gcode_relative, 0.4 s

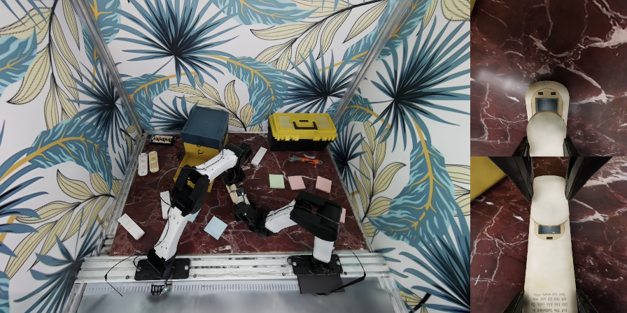R 270 0 13, 75 28 -59, 36 -93 1, 44. L 351 31 57, -1 1 -100, 37 -93 -1, 28. Camera -113 76 901, 60 -6 -80, -3 -100 5

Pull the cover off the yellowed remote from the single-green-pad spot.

T1 G91 G1 X0.7 Y0.8 Z1.8 A0.7 B-0.4 C-0.3 S0.0
T2 G91 G1 X4.9 Y-18.1 Z-1.3 A0.9 B1.1 C0.5 S21.0
